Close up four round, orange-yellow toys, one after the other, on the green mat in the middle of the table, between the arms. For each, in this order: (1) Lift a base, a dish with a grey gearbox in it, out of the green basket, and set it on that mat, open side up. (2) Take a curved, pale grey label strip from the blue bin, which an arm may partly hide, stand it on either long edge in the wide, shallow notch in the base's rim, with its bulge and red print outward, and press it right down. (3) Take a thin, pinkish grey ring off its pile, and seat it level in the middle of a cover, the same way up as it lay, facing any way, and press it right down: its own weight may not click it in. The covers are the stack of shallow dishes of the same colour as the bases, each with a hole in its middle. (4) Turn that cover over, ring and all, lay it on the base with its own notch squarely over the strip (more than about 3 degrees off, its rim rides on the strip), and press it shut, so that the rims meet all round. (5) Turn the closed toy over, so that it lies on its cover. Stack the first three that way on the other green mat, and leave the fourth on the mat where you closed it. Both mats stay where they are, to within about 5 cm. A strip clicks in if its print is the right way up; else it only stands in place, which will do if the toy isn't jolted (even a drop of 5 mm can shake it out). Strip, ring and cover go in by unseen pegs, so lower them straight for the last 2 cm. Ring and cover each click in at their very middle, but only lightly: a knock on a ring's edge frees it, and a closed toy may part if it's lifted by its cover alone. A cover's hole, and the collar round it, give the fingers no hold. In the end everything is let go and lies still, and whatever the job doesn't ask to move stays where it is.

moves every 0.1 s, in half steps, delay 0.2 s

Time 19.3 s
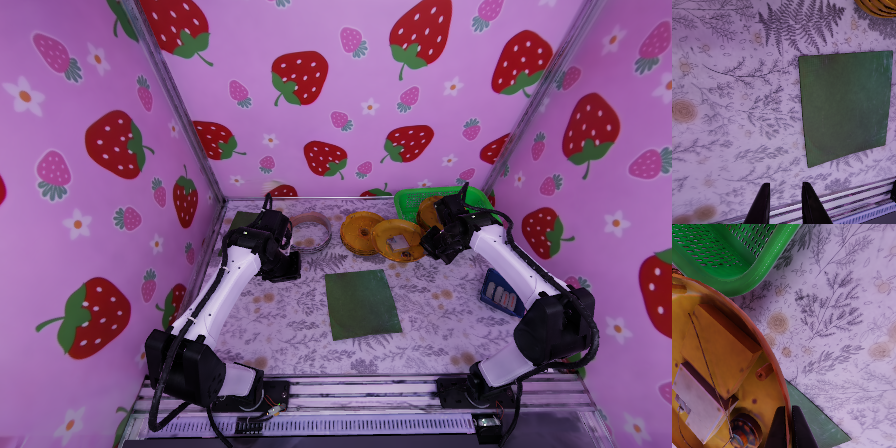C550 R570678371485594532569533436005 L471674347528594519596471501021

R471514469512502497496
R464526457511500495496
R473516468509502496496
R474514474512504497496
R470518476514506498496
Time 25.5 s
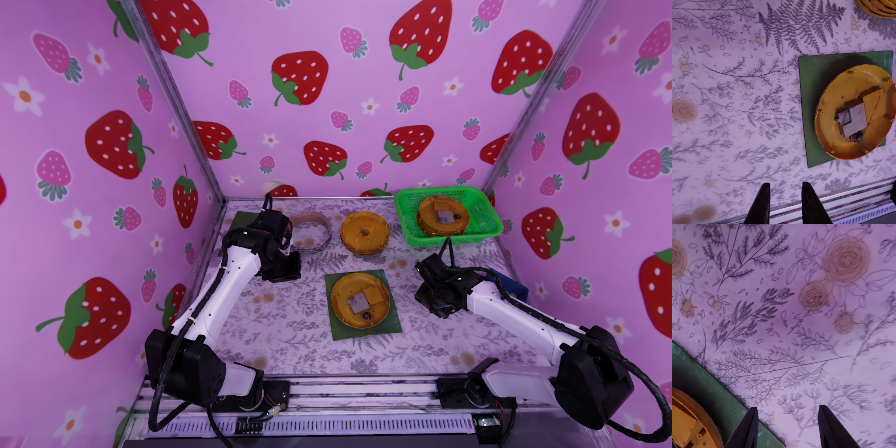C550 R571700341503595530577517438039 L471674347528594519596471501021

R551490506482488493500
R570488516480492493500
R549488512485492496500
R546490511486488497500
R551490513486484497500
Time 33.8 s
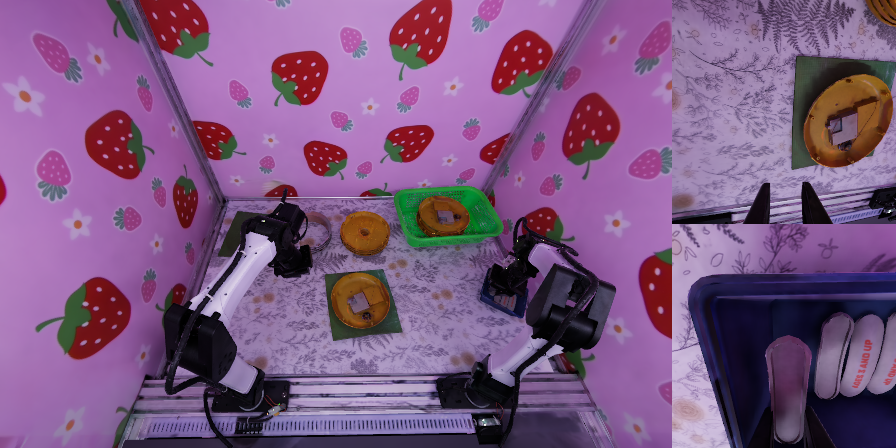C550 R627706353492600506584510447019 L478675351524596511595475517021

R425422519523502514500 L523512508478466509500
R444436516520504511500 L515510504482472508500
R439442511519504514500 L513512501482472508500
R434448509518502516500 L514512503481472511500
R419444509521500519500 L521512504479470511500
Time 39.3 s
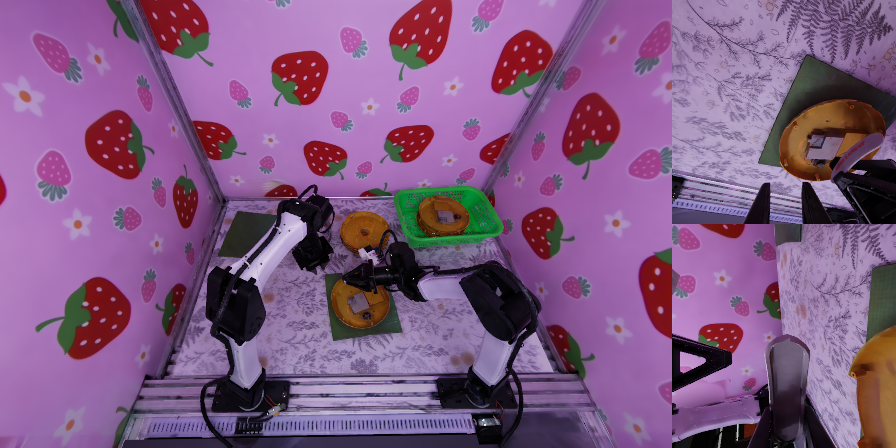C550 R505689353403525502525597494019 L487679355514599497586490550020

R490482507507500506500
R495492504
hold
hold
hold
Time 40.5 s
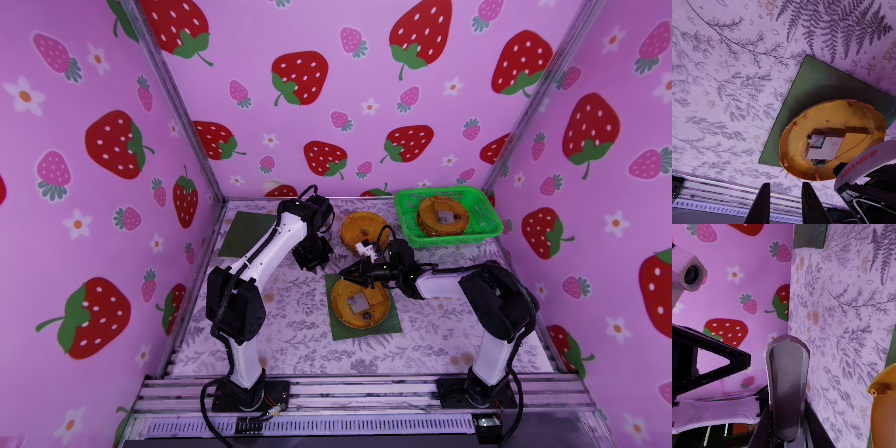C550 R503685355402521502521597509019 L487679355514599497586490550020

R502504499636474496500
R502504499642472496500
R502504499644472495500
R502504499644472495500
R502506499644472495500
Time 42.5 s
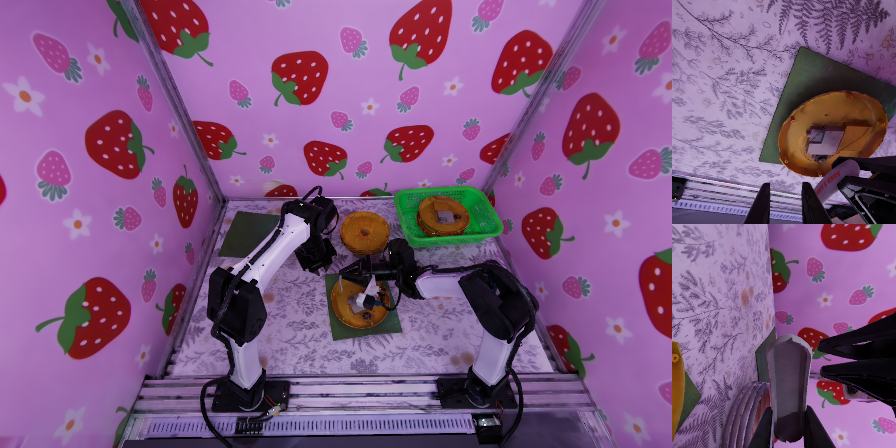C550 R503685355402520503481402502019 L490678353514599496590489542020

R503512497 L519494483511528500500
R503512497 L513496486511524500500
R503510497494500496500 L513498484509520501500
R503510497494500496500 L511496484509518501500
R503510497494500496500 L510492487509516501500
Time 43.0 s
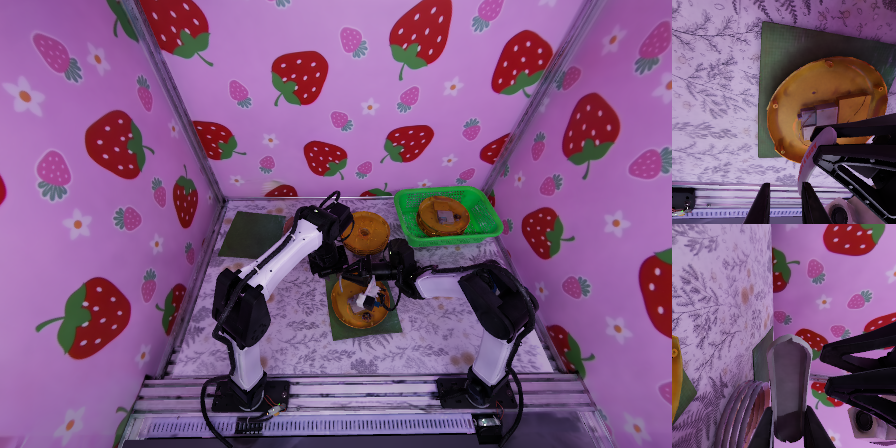C550 R503685355402519503480402498019 L498679349514599497596487523020

R503506497 L508492488509514501500
R502504499 L508494488509514501500
L506494489509512501500
L501494491507510501500
L495492493507506501500
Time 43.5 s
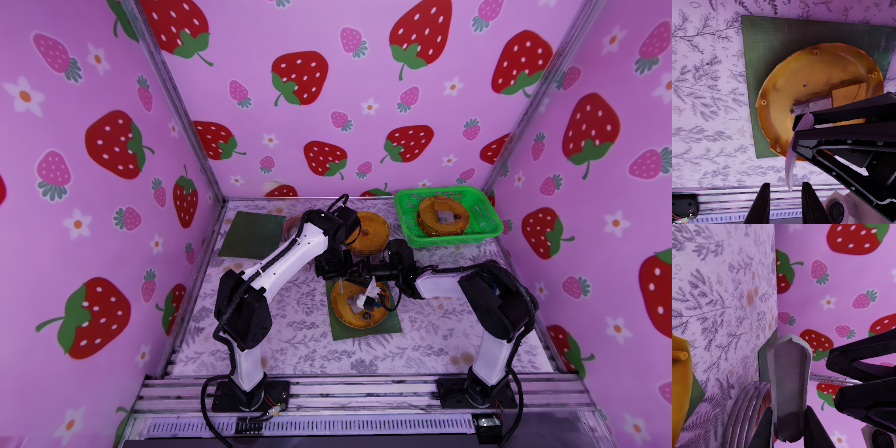C550 R503686355402521502479402500019 L502680347514599498598486514020

L491490495506504499500
L491490495504502500500
L491490495
L491490495
L491492495
L494494496
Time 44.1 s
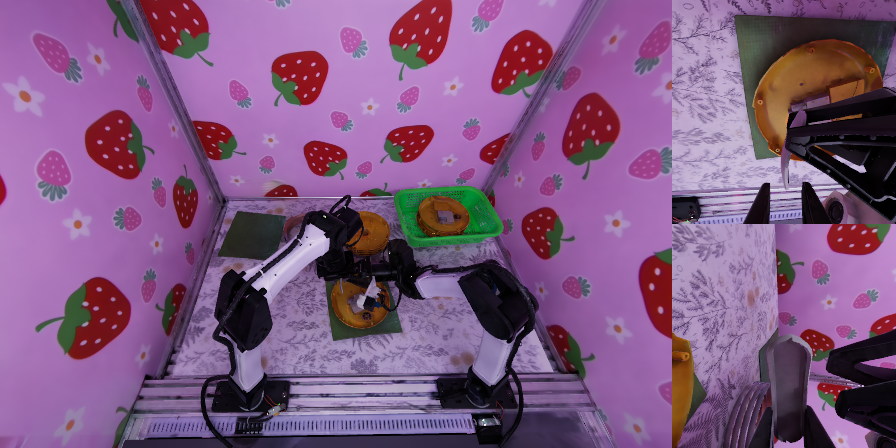C550 R503686355402522502478402501019 L502680347514599498598486512020

L497498499
hold
hold
hold
L504514500498496501500
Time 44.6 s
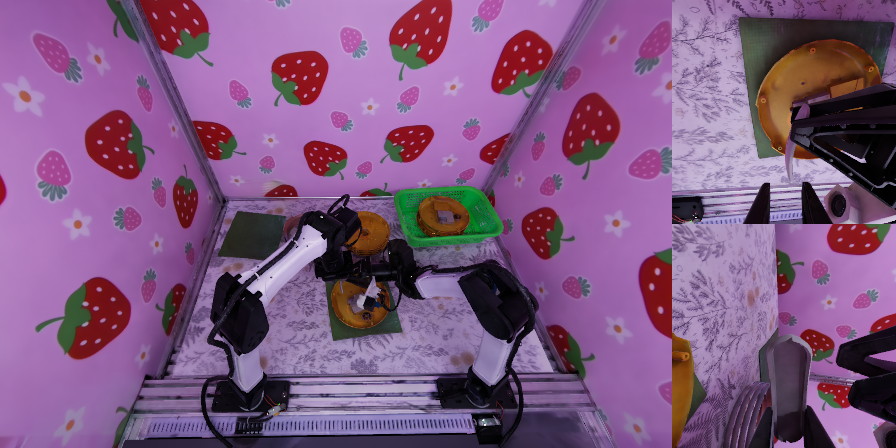C550 R503686355402522502478402501019 L501678346514599500598486511020

L508522503496490502500
L508520503496490502500
L509522505498490501500
L509526505496492502500
L508530503497492503500
L509528505498494501500
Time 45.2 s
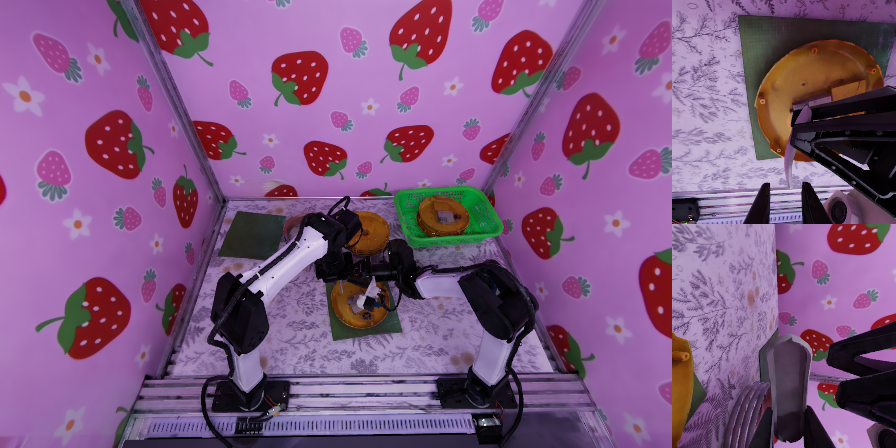C550 R503686355402522502478402501019 L502680346514599500598486513020

L509532505496494502500
L507532506
L507524506
L506522504
L506518504
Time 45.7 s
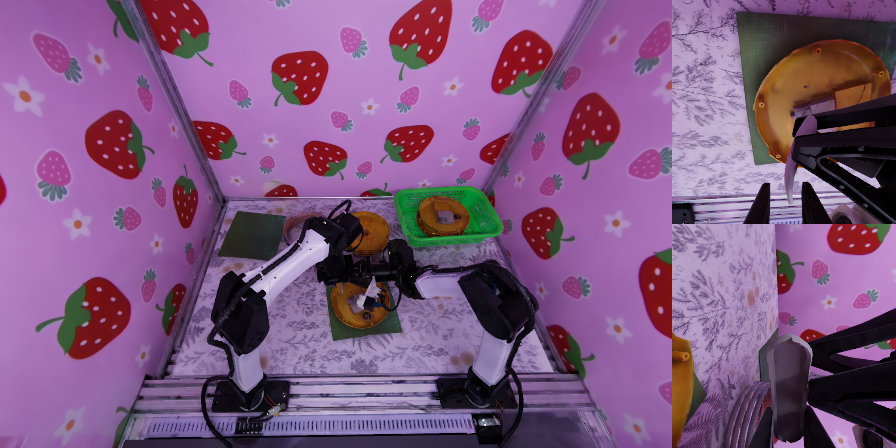C550 R503686355402522502478402501019 L502683346514599500598486514020

L505516502
L505516502
L503516503
L503516501
L503512501
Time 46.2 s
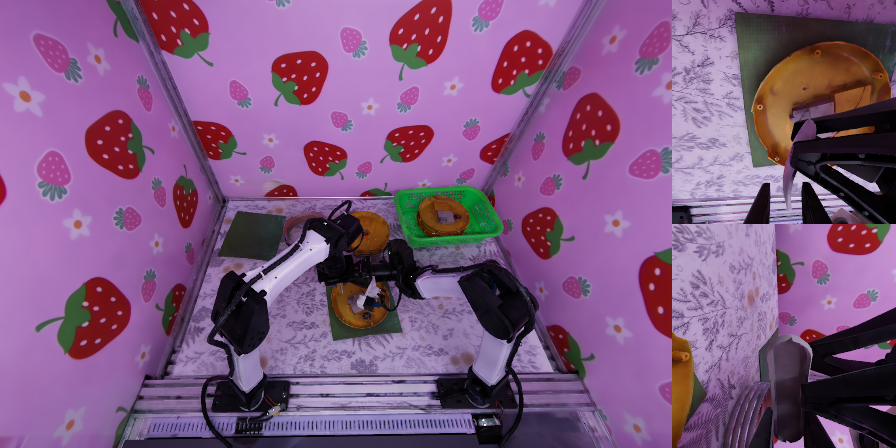C550 R503686355402522502478402501019 L503684346514599500598486515020

L502504499
hold
hold
hold
L500500500500502500480
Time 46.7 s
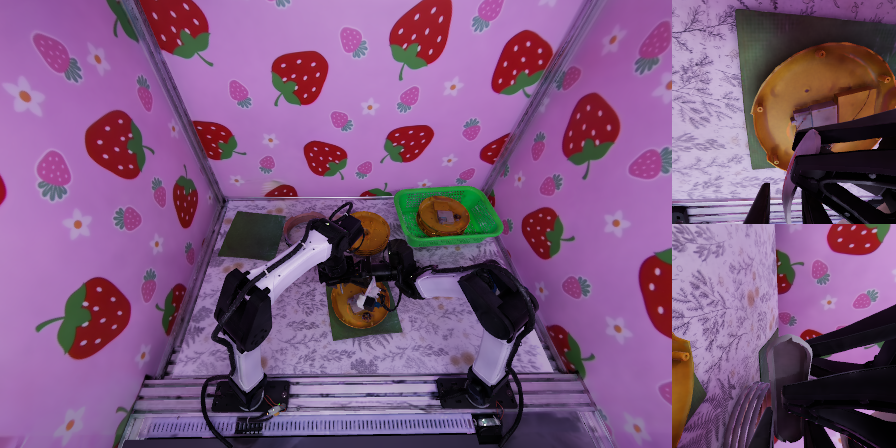C550 R503686355402522502479402501019 L503686347513599499598487517020

L500500500500502500480
L500500500500502500493
hold
hold
hold
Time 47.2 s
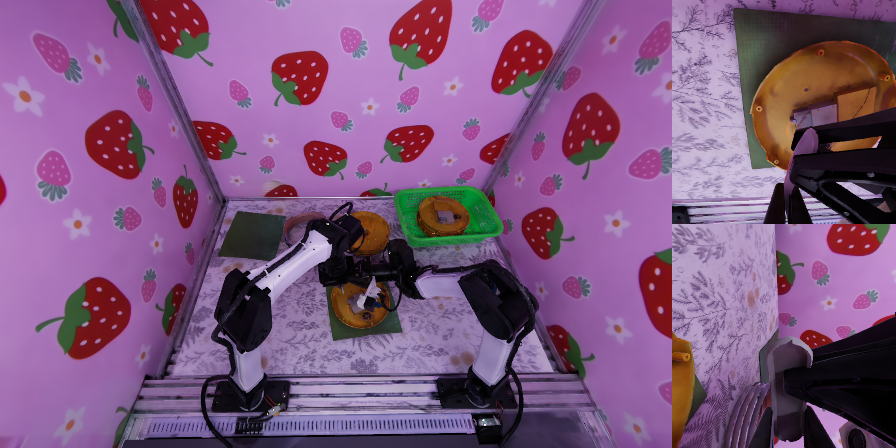C550 R503686354402521502479402501019 L503686346513599499598487516003

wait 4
R500498500501502502516
R500498500501502502516
R500500500500502500511
R502504499
R501506497
R501506497
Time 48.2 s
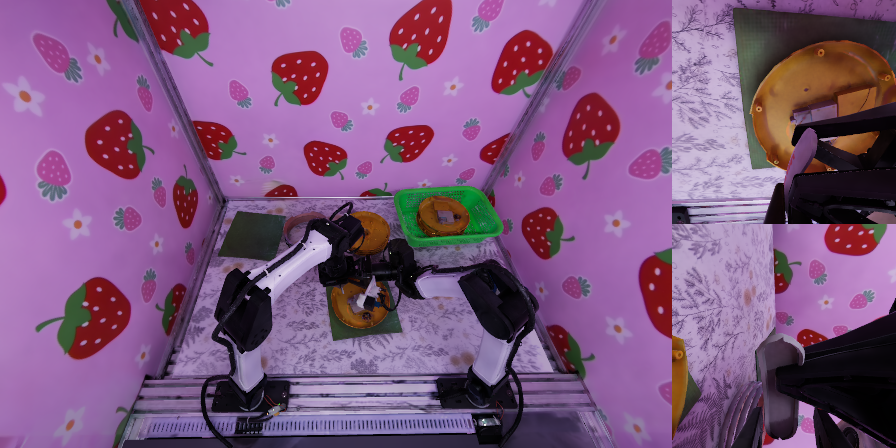C550 R503685355402520502480402499034 L503686346513599499598487516003

R516502497
R531500495
R543496494
R550486494
R554508490490500491466 L497516488500486504498
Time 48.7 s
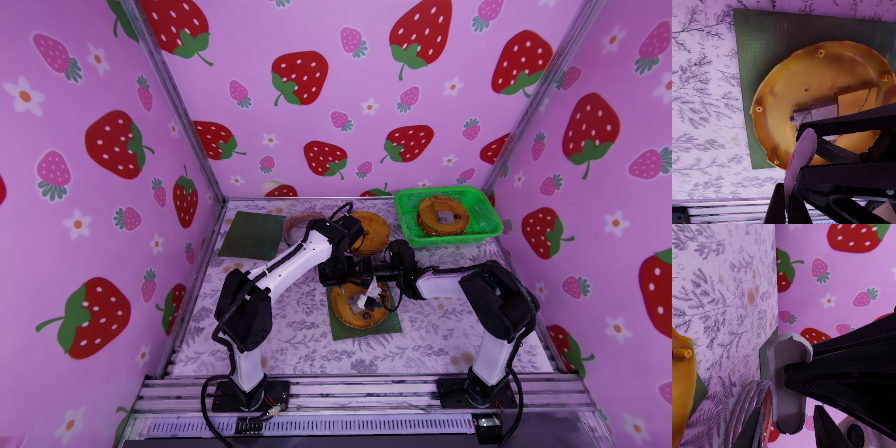C550 R505686355402521504479402501034 L503686346513599499598487516003

R559536481479502483466 L493536475499474507498
R548544479477502482487 L493536473497474508498
R545552478470506476500 L493534468501468508498
R543554479467510473500 L492530471505460507498
R548556479464514468500 L486540462506454508498
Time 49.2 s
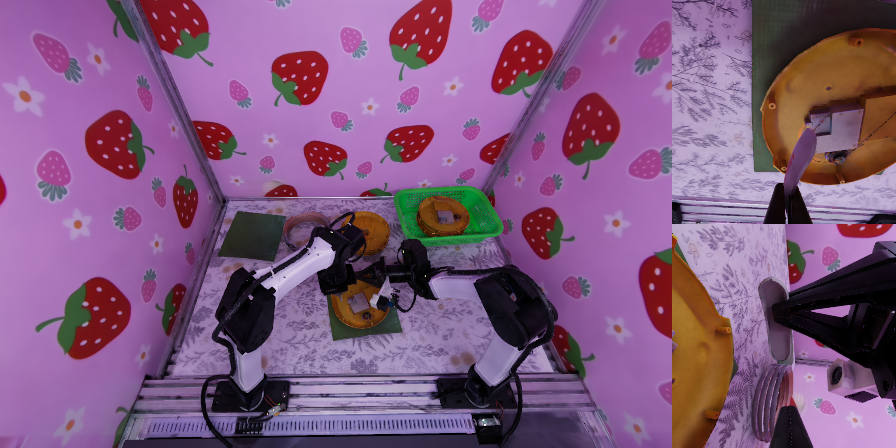C550 R515689355404528507473404510000 L502693343507600496597494525003

R547556482465516465500 L484536463508454508498
R539548483471512469500 L489520479511462504498
R535544485473510468500 L495500493511474500498
R530536489475510472500 L502488504510484498498
R528528494477508473500 L502484504507492497498
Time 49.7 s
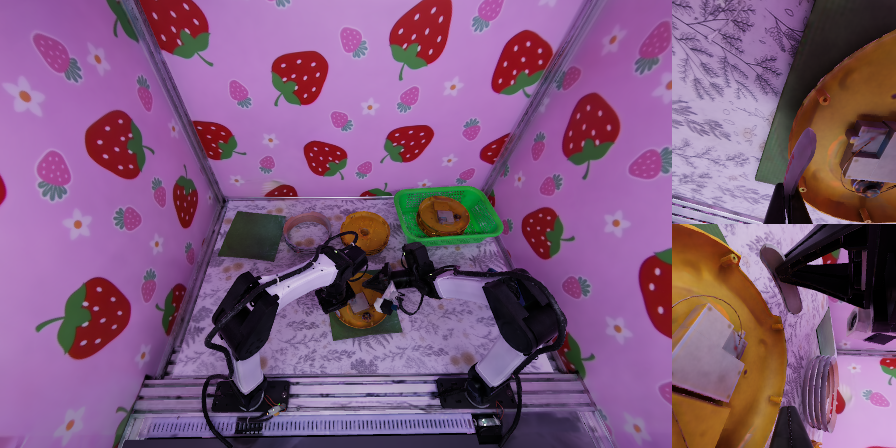C550 R522698352411546507458415531000 L499703335499600496589502545003

R523516497485506480500 L500484500507496497498
R520514496486504482500 L499484498505498496498
R519514494487502484500 L499484498505498496498
R517512495485502485500 L499488498
R518512497485502485500 L497494497
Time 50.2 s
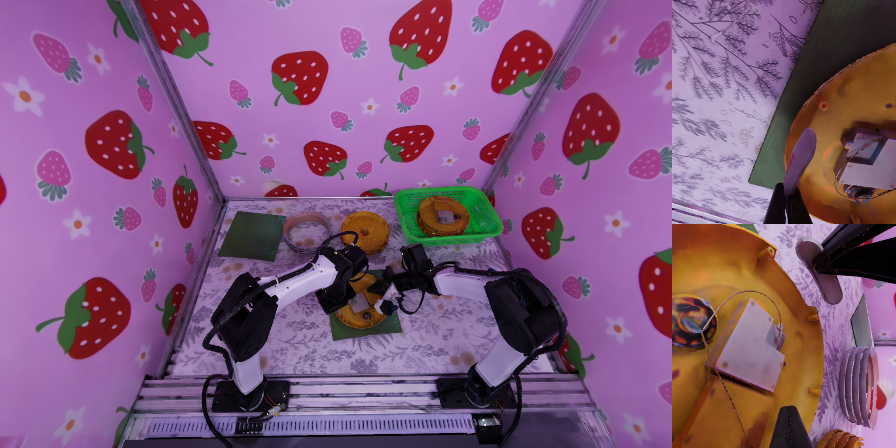C550 R526704351419559505449425543000 L499702336500600499587500550003

R517516495483502486500 L497500497
R517518493483502486500
R514518492486500488500
R509516492490498491500
R507510495491498495500
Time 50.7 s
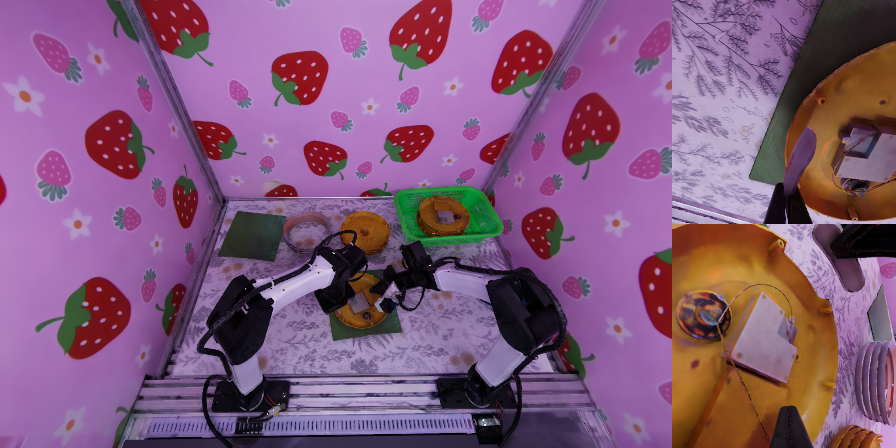C550 R528705351424565504445432549000 L499701336501600501586499550003

R506508498494498496500
R504506498495498498500
R504506498
R501504497
hold
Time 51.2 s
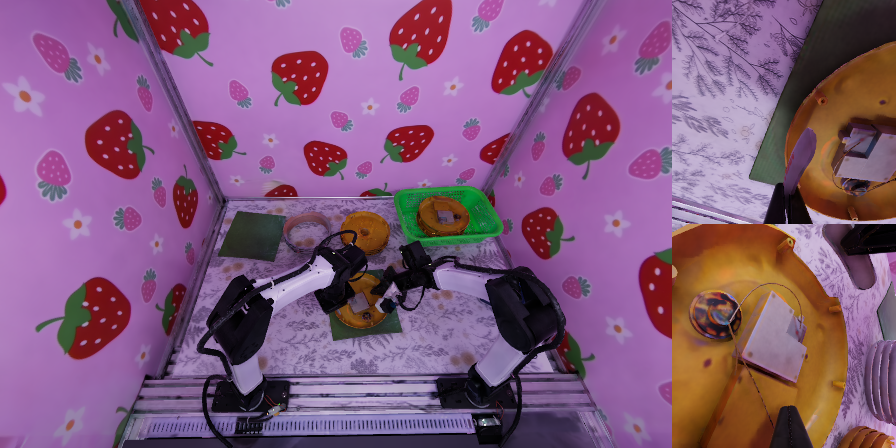C550 R529706351426567502443435550000 L499701336501600501586499550003

hold
hold
hold
hold
hold
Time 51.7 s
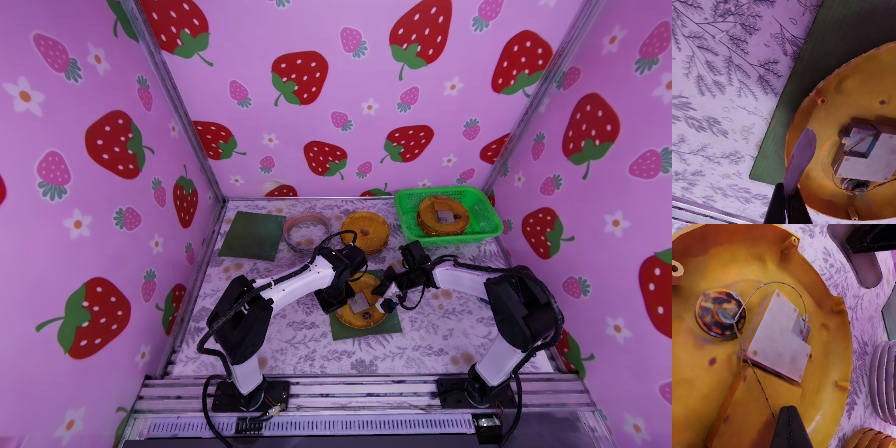C550 R529707350426568501442436551000 L499701336501600501586499550003

hold
R499506503 L500510500498498501498
R500516504 L500518500496496500498
R500520504 L500524500
R498518505 L503528501
R498510505 L505530502
R499504503 L508530503
L509532505
L508534503
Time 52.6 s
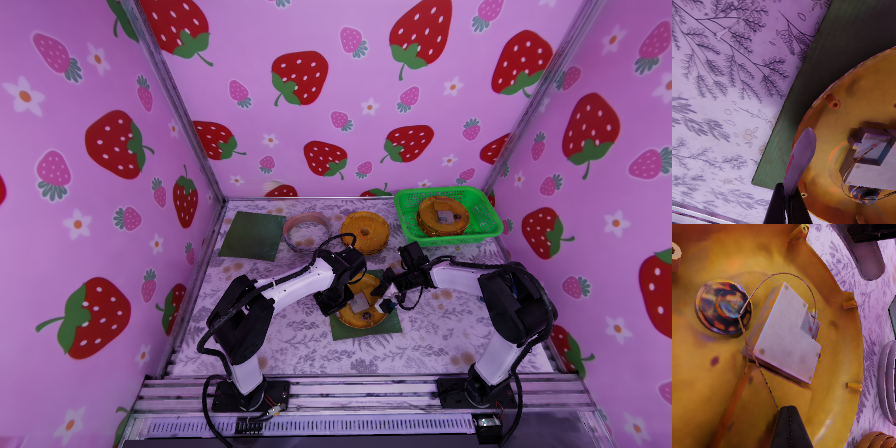C550 R529710351426568500442437552000 L498704335501600500586500550003

L506530504
L505532502496498500498
R501504497 L506534504494496501498
R502504495 L505534502494496501498
R502504495 L505528502494498501498
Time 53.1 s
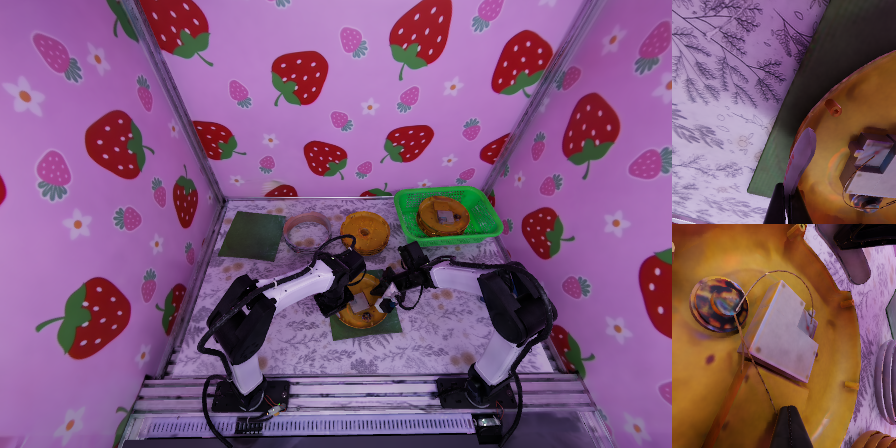C550 R529710352426567501442436551000 L499706335502600501586498550003

R500502496 L501524497494498502498
R500500500 L501524497494498501498
L501524497494498501498
L501524497494498501498
L503522497494498501498
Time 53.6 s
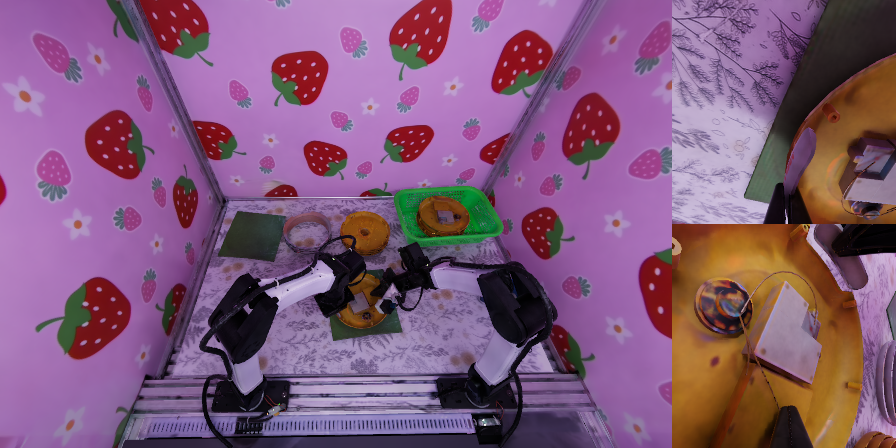C550 R529710351426567500443436551000 L499707336502600501586498550003

L501520497493498503498
R504504498 L501520497494496502498
R504504498 L502512499496496500498
R504506498 L502504499
R504506498 L502504499
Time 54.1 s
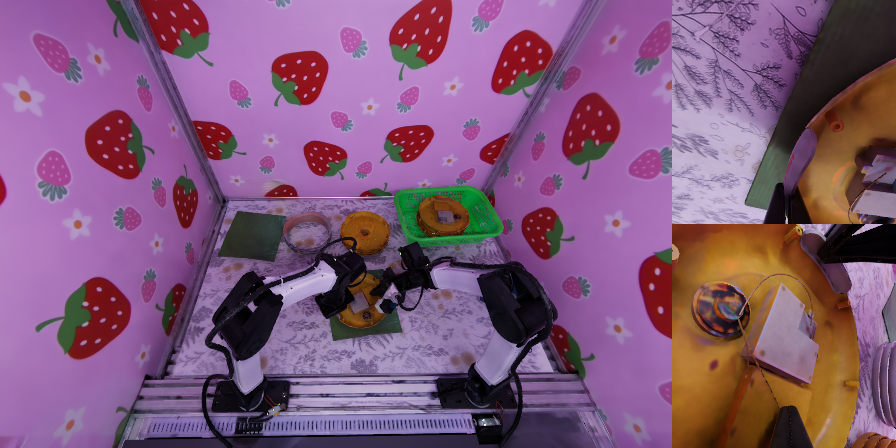C550 R528709351425566500443435550000 L499709335500600499587500550003

R504506498 L502504499
R504504500
R504504500
R504504500
R502504499
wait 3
R502504499 L500504500
R502508499 L500506500
R501506497 L500506500
R501506497 L500506500
R501506497 L500506500
R501506497 L500506500
R501506497 L500506500
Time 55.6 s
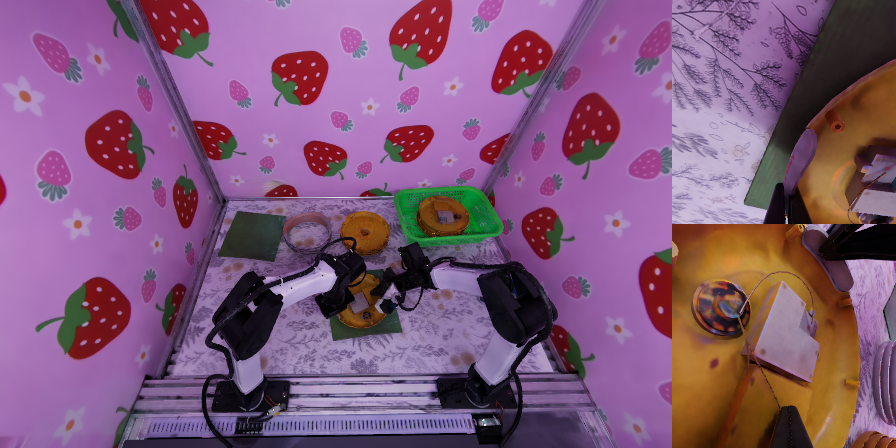C550 R529710351425566501443435550000 L499709335500600499586500551003

R501506497 L500506500
R501506497 L500506500
R501504497 L500506500
R501504497 L499506498
R501504497 L499506498
R501504497 L500506500
R501504497 L499506498
R502504499 L499506498
R501504497 L499500498
R501504497 L499496498
R501504497 L499496498498498501519
R501504497 L500496500498498501519
L500496500500500500514
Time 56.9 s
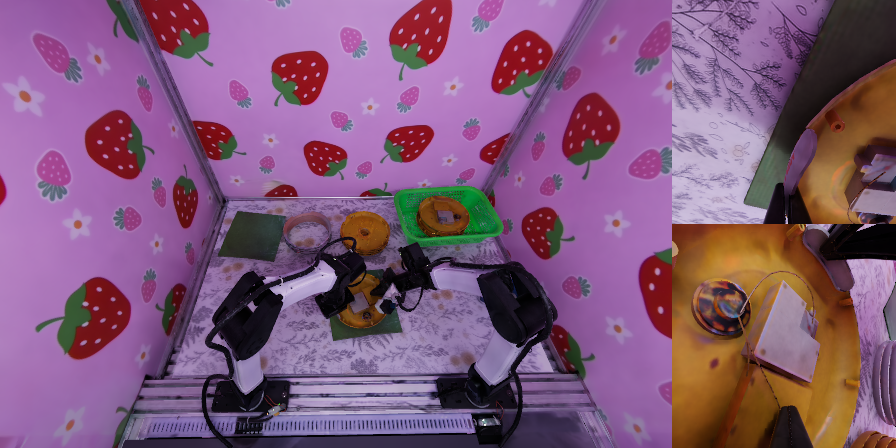C550 R529710351425566501443435550000 L499709335501600499586500551005

L499486503
L498480505506502499500
L498480505506504499500
R500480500 L498460505506504499500
R500458500 L498442505506504499500
R496438495498500496526 L492426517507500497500
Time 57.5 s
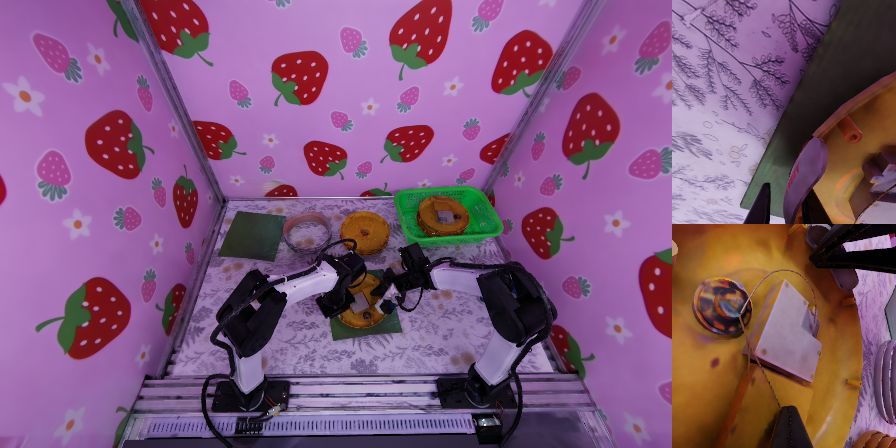C550 R529710351425566501443435550000 L499711334501600496585502553020

R491418493501498493526 L487420530509498496500
R478410490507498486518 L466434547508492494500
R467410484512494482500 L454448559510490493500
R460408487517494484500 L451458563510490493500
R462406492522496484500 L455462567512492493500
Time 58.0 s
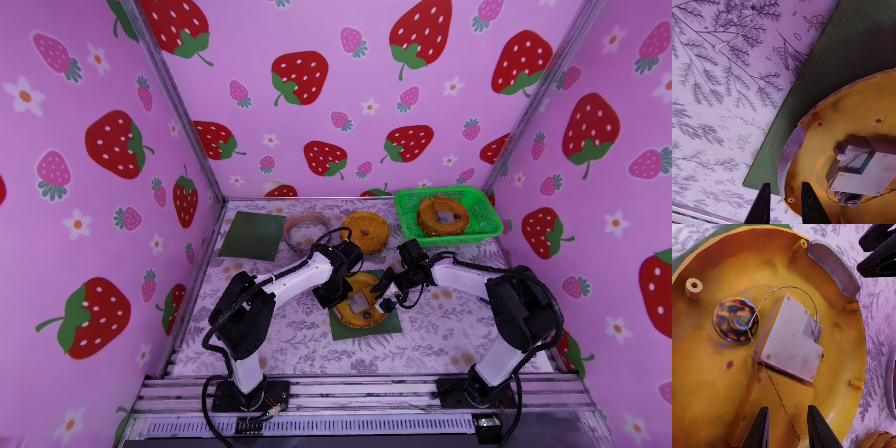C550 R530706348433574497436445554025 L497702340503600499582498557020

R465408493523498483500 L459460572516492491500
R464408492523498483500 L459464576518492490500
R470418500521500493500 L474470557514498492500
R472418501523500492500 L479474561516498491500
R471418499525500492500 L477476569518494492500
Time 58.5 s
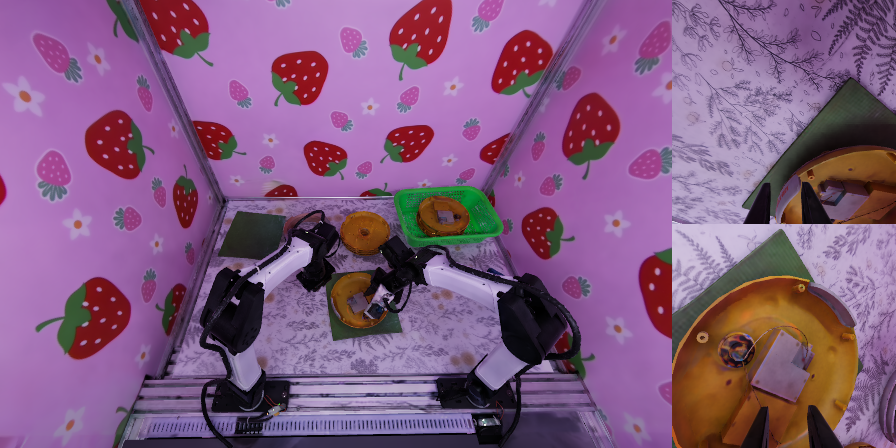C550 R524699342449586498424456548025 L485699353506600504574493567020

R461408495528496490500 L466478582518490492500
R463414501523496499500 L475484568515492494500
R470416500523498497500 L477492569515492496500
R471418497521500493500 L474496572515490496500
R464412492523498488500 L465496587517484495500
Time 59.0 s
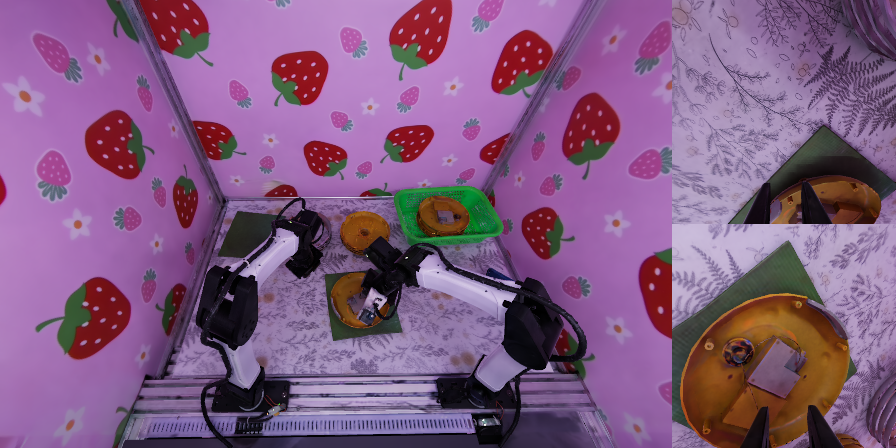C550 R522693339463593504417464543025 L478696363509599512567486573020

R465426493520496496500 L474492572515488496500
R479450502513500501500 L477494573517488493500
R488464507508502508500 L477496578516486491500
R482462510507500512500 L471500589518482490500
R475460513507498517500 L474500576516484491500
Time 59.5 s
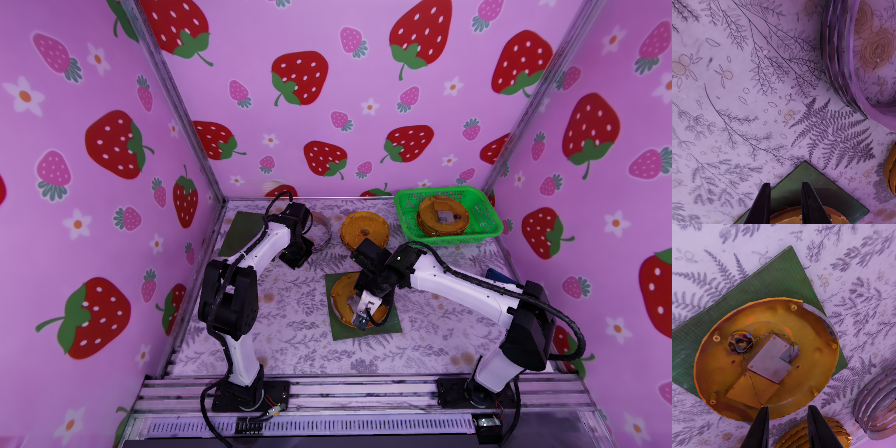C550 R519686336474596510412472539025 L471697374509598518559480578020

R472458512507498517500 L483498566513486490500
R472460512507498517500 L491496560513490490500
R479468507506498515500 L491496560513490490500
R486480502502498510500 L491498554513492490500
R491484499501498508500 L494496546512492493500
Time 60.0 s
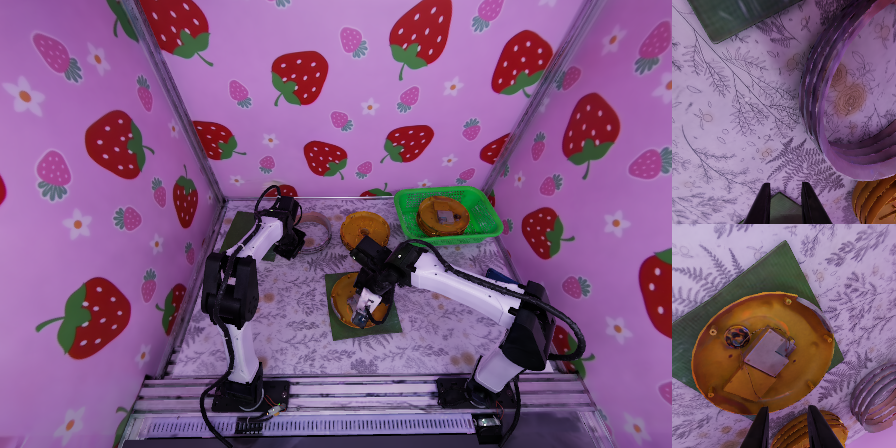C550 R518684337473595512413470539025 L465698385511596524549474583020

R493486499503498507500 L497494543512494493500
R494488501502498506500 L498492542510496493500
R496492502 L498492540510496493500
L495494539511496495500
L496496537509496496500
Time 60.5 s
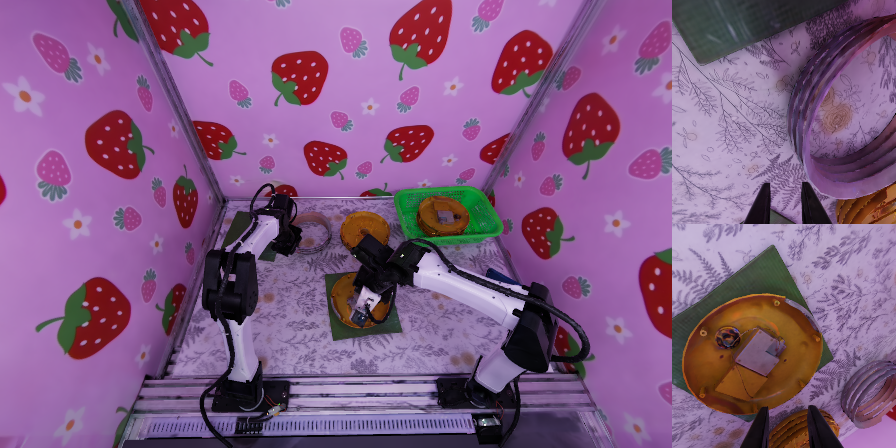C550 R517682337469594513414466538025 L462699390513595527543470585020

L499494533509498496500
L501494528507500497500
L504492524507500497500
L505492522508500499500
L505492522508502499500
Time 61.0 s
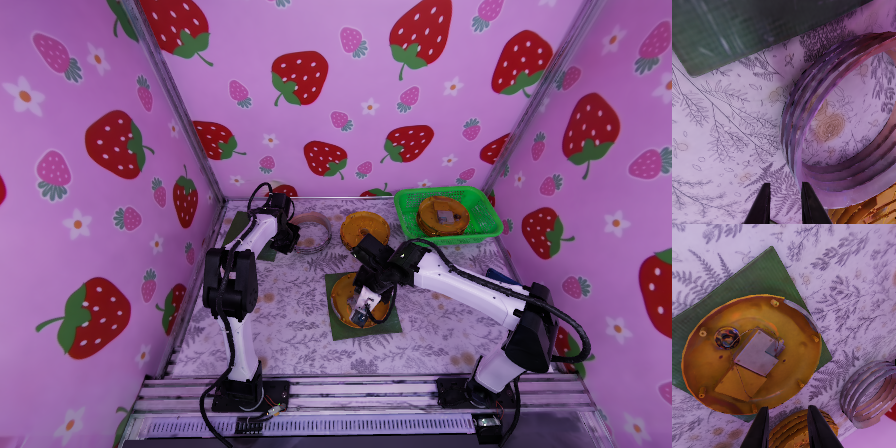C550 R517682337468594513414466538025 L461700392514595528541468586020

L504492520508502499500
L503494518506502499500
L503496512
L503498507
hold
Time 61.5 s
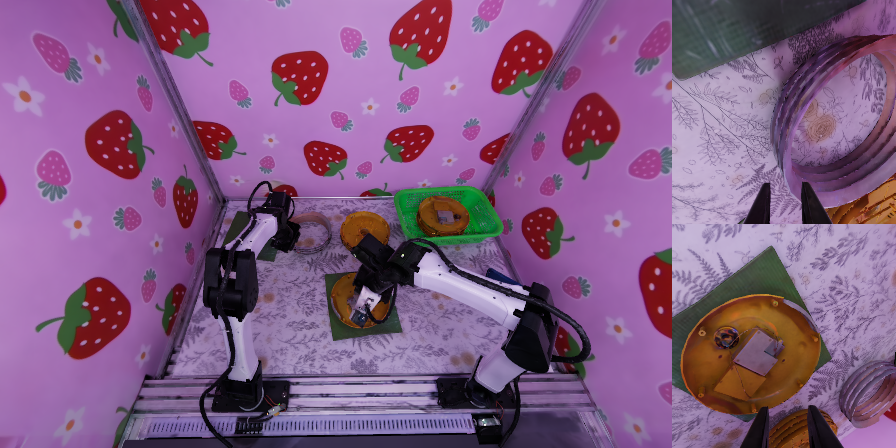C550 R517681337468594513414466537025 L461699394515594531540466585020

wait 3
L503510503
L508518508
L508522508
L506522508
L505516507
